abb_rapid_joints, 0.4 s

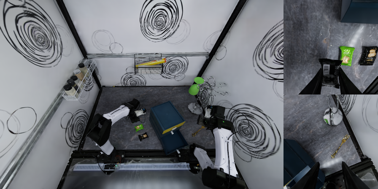R joints -23 48 54 -65 0 0, 189 -381 202, 46 -19 -87, -38 -92 0, 55. L joints -31 94 62 -47 7 34, 272 122 78, 11 -20 -97, -90 -43 -1, 37. Camera -129 73 893, 65 -1 -76, -1 -100 0
T_ROB_R: MoveAbsJ [-22.6,48.1,53.7,-65.4,-0.4,-0.2], vmax, fine, tool0;
T_ROB_R: g_MoveTo 55.4;
T_ROB_L: MoveAbsJ [-31.1,94.5,62.0,-46.6,6.6,33.5], vmax, fine, tool0;
T_ROB_L: g_MoveTo 37.1;

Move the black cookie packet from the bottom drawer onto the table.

T_ROB_R: g_MoveTo 55.2;
T_ROB_L: MoveAbsJ [-29.6,103.5,60.3,-36.6,8.1,38.4], vmax, fine, tool0;
T_ROB_L: g_MoveTo 35.3;
